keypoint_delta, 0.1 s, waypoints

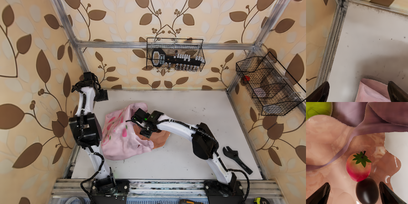R -23 828 464, -10 91 40, 40 -33 85, 76. L -345 729 618, -11 89 44, 97 0 25, 86. Camera 917, 1 77 63, 100 -1 0

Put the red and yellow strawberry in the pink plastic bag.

R503493504500499508505495504 L500499500505500500496501498
